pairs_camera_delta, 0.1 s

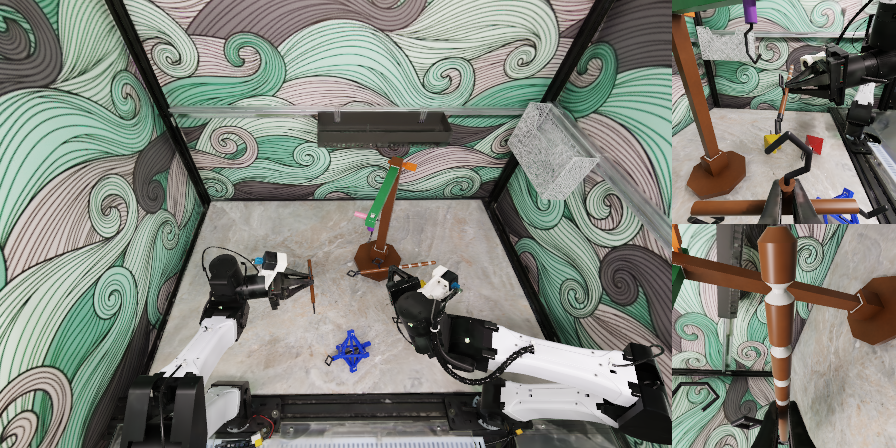R 134 110 706, -19 -58 79, 27 75 61, 8. L -65 131 714, 99 -10 10, 14 75 -64, 10. Camera 876, 1 -65 -76

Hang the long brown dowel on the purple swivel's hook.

R: position x=-21 y=-15 z=-12 rotation rx=+5.3 ry=-6.8 rz=+7.7 grip=-8 | L: position x=+0 y=+0 z=+0 grip=-10
